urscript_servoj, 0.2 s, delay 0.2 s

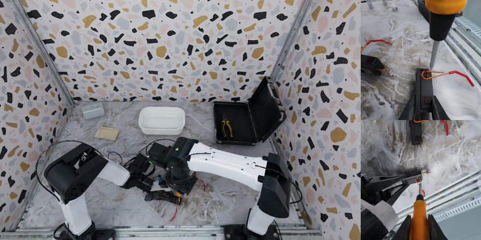R joints 63 97 83 -78 -1 97, 132 -36 152, -3 -1 -100, -57 -82 3, 21. L joints -39 106 33 12 57 54, 150 2 28, -31 -83 -46, -94 33 3, 23. Camera -145 -12 855, 66 -4 -75, -3 -100 3
servoj([1.0998, 1.6879, 1.4538, -1.3544, -0.0227, 1.7006]) # right
rq_move(199) # right
servoj([-0.6723, 1.8415, 0.5794, 0.2041, 1.0006, 0.9485]) # left
rq_move(192) # left

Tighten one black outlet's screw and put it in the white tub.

servoj([1.0994, 1.6855, 1.4537, -1.3381, -0.0030, 1.7006]) # right
rq_move(255) # right
rq_move(255) # left
